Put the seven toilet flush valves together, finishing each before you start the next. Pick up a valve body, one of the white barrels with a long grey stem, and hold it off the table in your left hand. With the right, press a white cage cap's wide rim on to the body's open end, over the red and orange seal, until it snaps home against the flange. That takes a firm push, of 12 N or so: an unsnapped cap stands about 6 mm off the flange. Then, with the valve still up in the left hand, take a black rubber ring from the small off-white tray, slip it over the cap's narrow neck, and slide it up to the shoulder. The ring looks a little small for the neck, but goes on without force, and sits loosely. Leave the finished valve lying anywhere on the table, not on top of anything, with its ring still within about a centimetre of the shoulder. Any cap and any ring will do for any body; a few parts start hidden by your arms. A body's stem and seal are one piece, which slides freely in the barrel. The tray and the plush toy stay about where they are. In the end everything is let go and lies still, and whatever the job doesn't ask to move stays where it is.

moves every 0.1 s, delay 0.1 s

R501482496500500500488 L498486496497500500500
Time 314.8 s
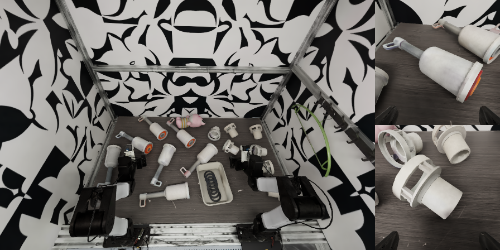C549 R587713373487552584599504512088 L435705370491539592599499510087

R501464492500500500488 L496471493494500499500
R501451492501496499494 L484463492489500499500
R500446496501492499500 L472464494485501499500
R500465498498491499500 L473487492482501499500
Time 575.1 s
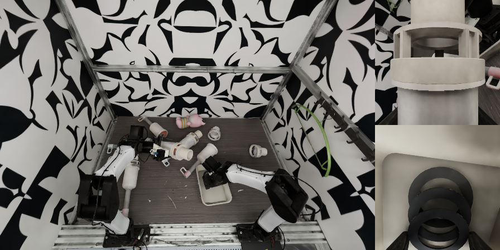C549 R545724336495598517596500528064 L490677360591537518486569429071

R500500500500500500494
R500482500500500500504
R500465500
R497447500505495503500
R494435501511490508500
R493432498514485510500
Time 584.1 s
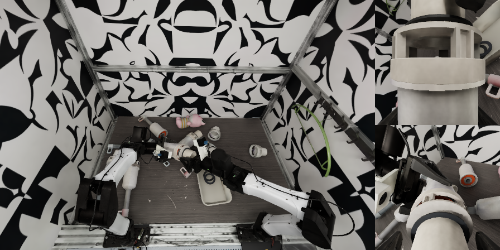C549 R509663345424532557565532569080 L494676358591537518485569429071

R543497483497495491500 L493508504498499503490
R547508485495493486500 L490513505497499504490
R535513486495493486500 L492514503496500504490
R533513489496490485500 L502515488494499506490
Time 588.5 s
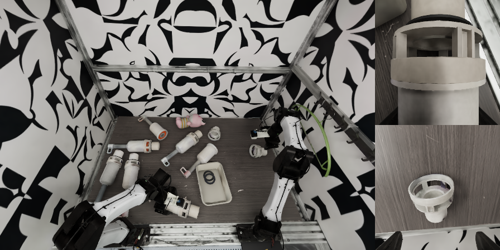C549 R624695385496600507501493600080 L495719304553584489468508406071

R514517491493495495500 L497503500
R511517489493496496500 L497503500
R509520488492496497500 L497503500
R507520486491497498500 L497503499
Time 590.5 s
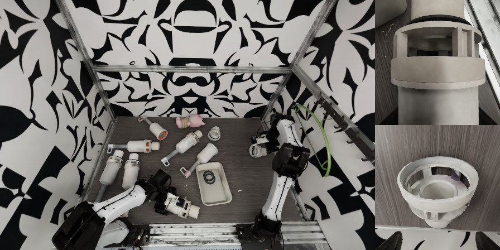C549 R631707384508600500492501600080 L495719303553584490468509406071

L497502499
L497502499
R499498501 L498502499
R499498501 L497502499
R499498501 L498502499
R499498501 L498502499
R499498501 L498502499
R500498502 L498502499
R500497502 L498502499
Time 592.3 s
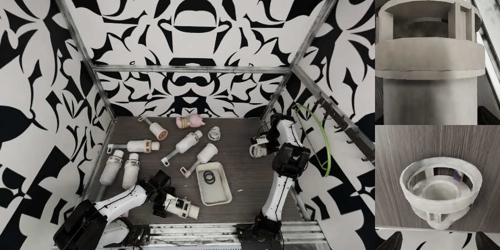C549 R631707384507600499492502600080 L493721303549587489468506406083

R507518503501498494500 L496460502500501497500
R507521502501498494500 L496460503498497498500
R507520504502499495500 L495463504495494499500
R506521503502499496500 L497464507494492499500
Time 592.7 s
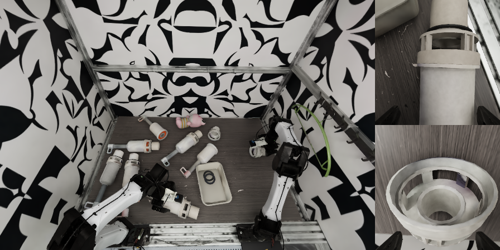C549 R631714384508600499491502600080 L492709307551586493470510405083

R505517504502499496500 L505468515493489499500
R505516503501499496500 L512475522492486499500
R505514502501499496500 L516481528490484499500
R504512501500499497500 L519486533491482499500
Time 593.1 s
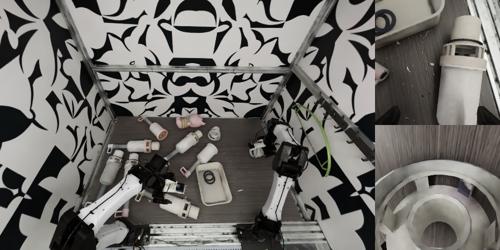C549 R632719384510600500491500600080 L494699313552585495480507402083

R503509499 L521487536492481498500
R504506499 L523488537493481498500
R503506498 L525490540494481498500
R503506497 L526492542495481498500
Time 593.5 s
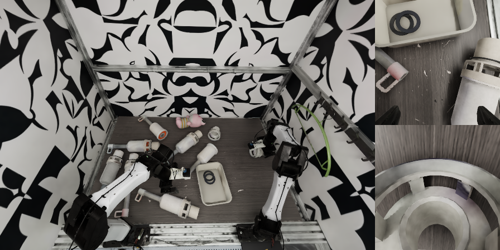C549 R632720385510599502491499600080 L500695324553585497496499400083

R503506497498499498500 L526493543495481499500
R502505497 L527495543496481499500
R501504498 L528495544496481499500
R501503498 L528497543496481499500
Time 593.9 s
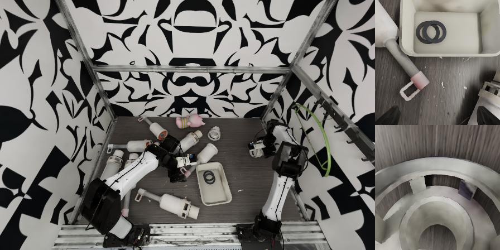C549 R633721385511599501491500600080 L507693337554584501514492401083

R500502499 L528499543496480499500
R500502499 L528500543496480499500
R499502500 L528501543496480499500
R499502500 L529503543497480499500
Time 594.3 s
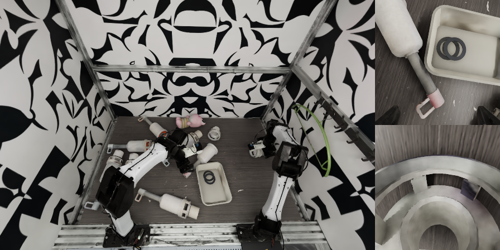C549 R633721384512599501490500600080 L516693349553585506531487406083

L529505543497480499500
L529506542496480499500
L530509541496481499500
L527512537496481499500
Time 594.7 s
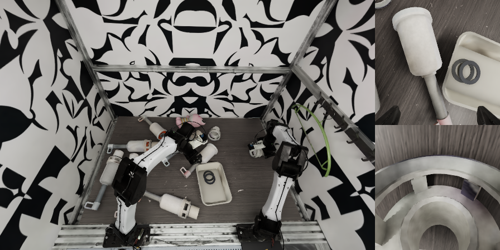C549 R633721384512599501490500600080 L524694362552585511547483413083

L523514530496483500500
L519514524497485501500
L514509517498490500500
L511509513499491500500
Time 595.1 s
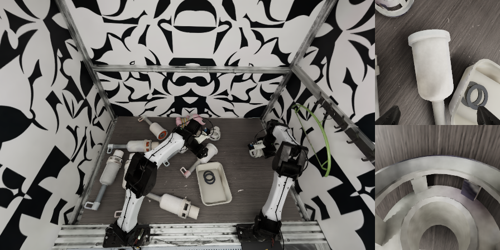C549 R633721384512599501490501600080 L531698371550585515558480421083

L510511510499492500500
L511513510499493501500
L511514510500494501500
L511512510500494500500
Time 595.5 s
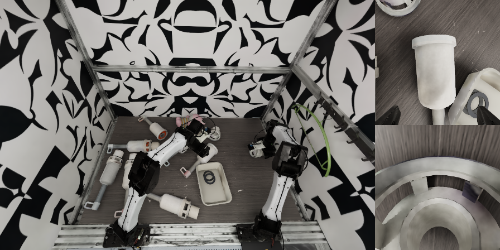C549 R633721384512599500490501600080 L533700372549586516563478426083

L510511510501494500500
L511509511502495499500
L512509512502495499500
L511507510502496499500
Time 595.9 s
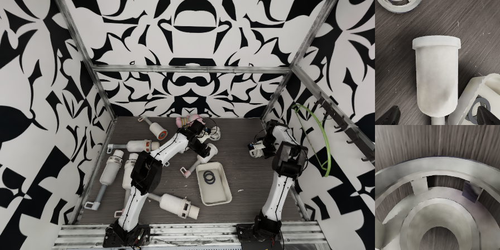C549 R633721384512599500490501600080 L534703373547586516566477429083

L509505509502497499500
L507503508503498500500
L507502508503498500500
L507503507503498500500
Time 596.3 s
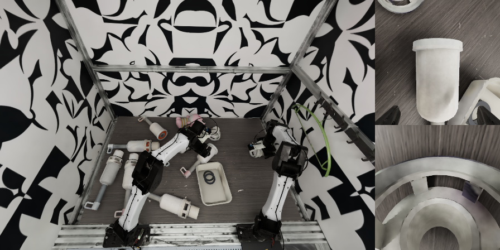C549 R633721384512599500490501600080 L535703374547586517567477430083

L507504506
L505505504
L504503504
L502500504
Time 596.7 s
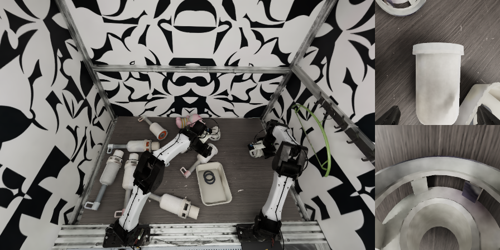C549 R633721384512599500490501600080 L536705375547586518568478430083

L501498503
L500498501
hold
hold
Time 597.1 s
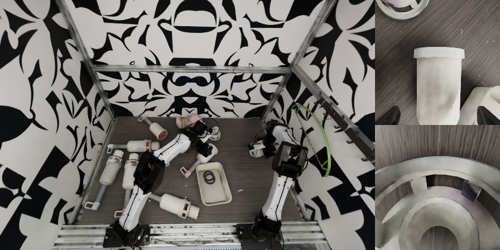C549 R633721384512599500490501600080 L537704376547586520568479430083

hold
R500500499500500500460 L499500499500500500505
R500500499500500500460 L500500499500500500505
R500500499500500500477
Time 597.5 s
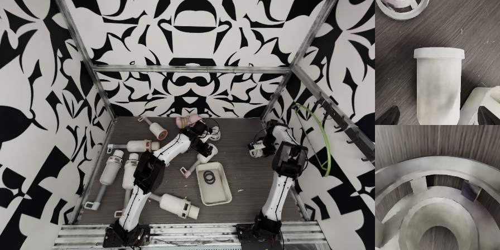C549 R633721384512599500490501600057 L537704376547586520568479430085

R500500499500500500488
R500500499500500500488
R500500499500500500488
R497485499 L504509501500501499500
R495470498500502500490 L509519504501501498500
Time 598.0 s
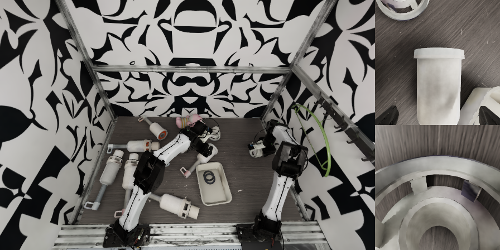C549 R633721384512599500490501600051 L537704376547586520568479430087

R495466498 L510521504
R484464494501504500490 L512527503
R471468488501506501490 L512529502
R460466483501507501490 L512530502
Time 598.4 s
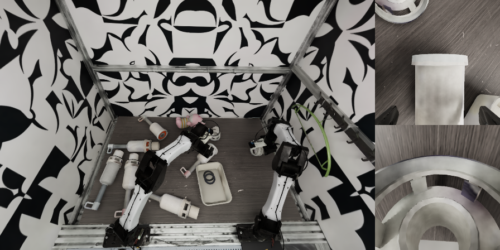C549 R632716384512599499493502600051 L540709377549585522568479430087

R467468487502506501490 L509524501
R467472486503507501490 L507521501
R465480484503508502490 L506518501
R458485480502509502490 L506519502
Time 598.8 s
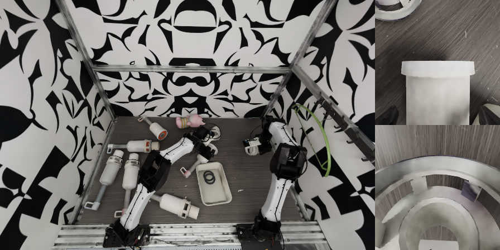C549 R621711380511599497497503600051 L542714378549584521567478429087

R465484488503507502490 L504518501
R464486491505507502490 L502515500
R464489490505508502490 L501509500
R458493485504509503490 L500507500
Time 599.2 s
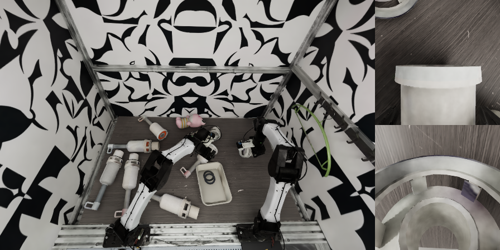C549 R610710375511599495502505600051 L544717378549584521567478429087

R465491492506508503490 L500507499
R466498495507508503490 L500507499
R471503496507509503490 L500507499
R472507496506509503490 L499507499
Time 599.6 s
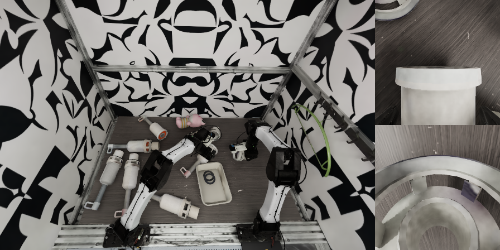C549 R600712370511599493507506600051 L544718379549584521567478429087

R474504499506507503490 L499505499
R481503503507505503490
R489503505507504503490
R493503505507504503490
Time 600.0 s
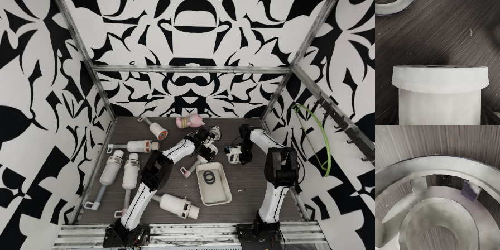C549 R594718368510599492512507599051 L544719378549585521568478430087

R494501506507503503490
R494501506506502503490
R494498506506501503490
R494498506505501503490
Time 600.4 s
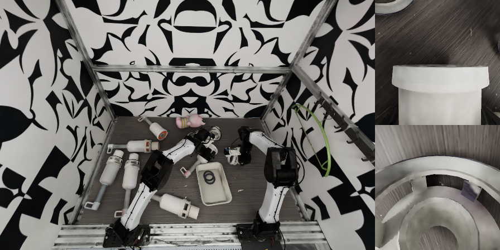C549 R594721368510599494514505599051 L544719378549585521568478430087

R494500504504501503490
R494502504504501503490
R494502503503501503490
R494501502503500503490
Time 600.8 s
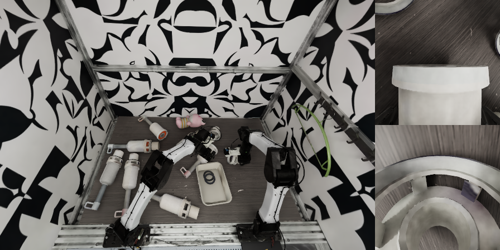C549 R594721368510599495515503599051 L544719378549585521568478430087

R494501502503500503490
R494501502503501503490
R494501501503501503490
R494501501502500503490
R494501501502500503490
R494501502501500503490
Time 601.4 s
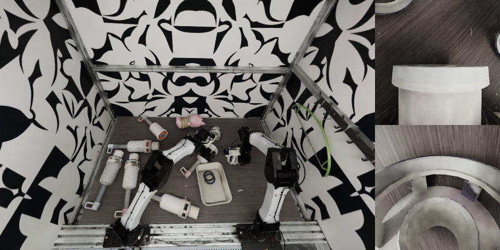C549 R594721368510599496515502599051 L544719378549585521568478430087

R495501501501500503490
R495501501
R495501501
R495501501
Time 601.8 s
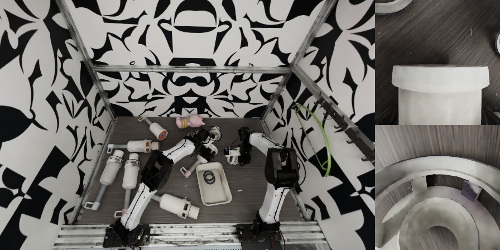C549 R594721368510599497515501599051 L544719378549585521568478430087

R495501501
R495501501
R495501501500500503525 L500499500501501500471
R495501501500500503525 L501499500501501500471
R498500501500500501518 L501499500501500500483
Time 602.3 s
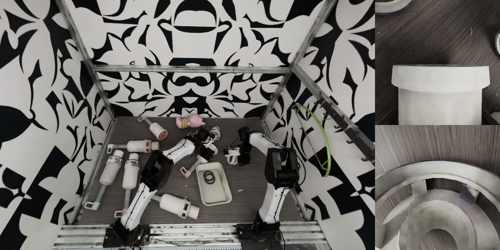C549 R592722369506600498515501599066 L544719378549585520568478430073

R507499498499500496500 L500499500501500500486
R511498497499500494500 L500499500501500500486
R511498497499500494500 L500499500500500500486
R508489498499500499500 L500484500502502500490
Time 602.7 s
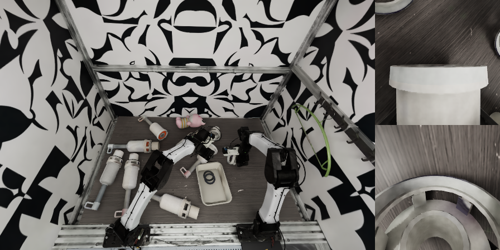C549 R590722370503600499515500599075 L544719378549585521568478430072

R504480497500500506500 L500470500504505500490
R501481499502500514500 L499458500509511500490
R500482502504500522500 L499446500514515500490
R499483504506500526500 L498435500518519499490
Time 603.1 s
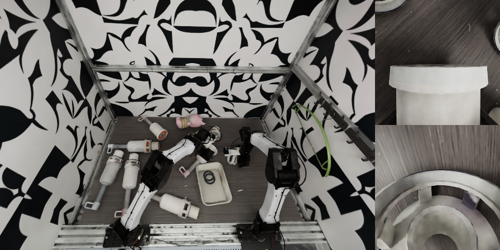C549 R591721368498600497516503599075 L543719377548586519564481426072

R495484503507498528500 L499426500521521498490
R491486503508497529500 L495427498522522497490
R489487503509497530500 L491433495521523498490
R489488505510497530500 L484442491520523499490
